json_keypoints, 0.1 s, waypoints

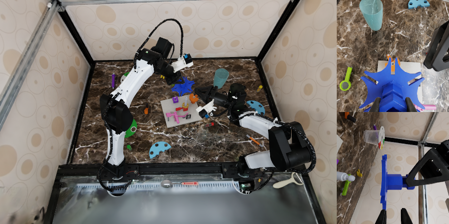R 336 -91 216, 52 85 -13, -4 18 98, 19. L 390 -14 241, 12 -64 -76, -97 -25 6, 29. Camera -150 43 923, 47 1 -88, -2 -100 -2
{"right": {"points": [273.9, -192.1, 231.9, 336.6, -94.1, 196.6, 335.0, -87.0, 235.2]}, "left": {"points": [375.9, 63.0, 332.0, 366.1, -19.8, 242.4, 413.2, -7.7, 239.3]}}

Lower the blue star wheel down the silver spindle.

{"right": {"points": [264.9, -203.4, 224.1, 325.9, -105.8, 184.9, 325.9, -98.2, 223.5]}, "left": {"points": [375.9, 63.0, 332.0, 380.0, -16.3, 241.5, 399.3, -11.3, 240.2]}}
